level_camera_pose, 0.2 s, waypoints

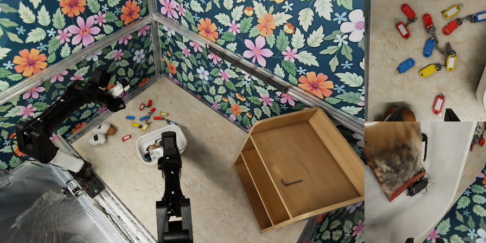R -58 901 477, -7 69 72, -33 -70 64, 22. L -292 797 629, 33 87 37, 74 0 -67, 35. Camera 1010, 0 83 56, 100 0 0
R486725369493569572467430564022 L427699407533587537574500433035

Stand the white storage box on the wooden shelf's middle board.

R485724362488585551463448577030 L427699407533587537574500433036
